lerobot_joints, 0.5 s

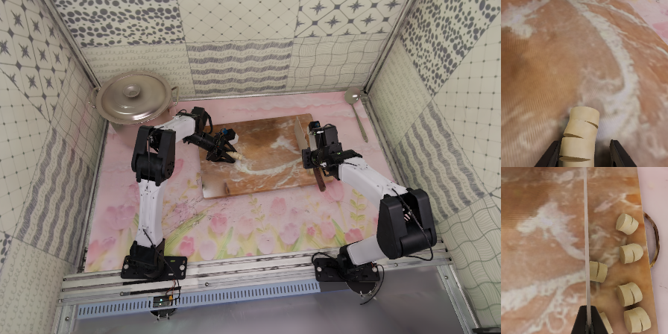R joints 17 82 52 -20 5 5, 364 -203 109, 61 11 -78, 18 -98 0, 3. L joints -13 134 97 -51 55 83, 401 74 35, -16 -82 -56, -99 15 6, 41. Camera -185 20 944, 51 -1 -86, 1 -100 2
{"right_j1.pos": 17.2, "right_j2.pos": 82.5, "right_j3.pos": 51.7, "right_j4.pos": -20.3, "right_j5.pos": 4.5, "right_j6.pos": 4.9, "right_grip.pos": 3, "left_j1.pos": -12.5, "left_j2.pos": 133.7, "left_j3.pos": 96.8, "left_j4.pos": -51.1, "left_j5.pos": 55.1, "left_j6.pos": 83.5, "left_grip.pos": 45}

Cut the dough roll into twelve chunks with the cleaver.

{"right_j1.pos": 17.2, "right_j2.pos": 82.4, "right_j3.pos": 51.7, "right_j4.pos": -20.3, "right_j5.pos": 4.5, "right_j6.pos": 4.9, "right_grip.pos": 0, "left_j1.pos": -13.0, "left_j2.pos": 132.7, "left_j3.pos": 94.8, "left_j4.pos": -45.9, "left_j5.pos": 56.1, "left_j6.pos": 81.8, "left_grip.pos": 35}
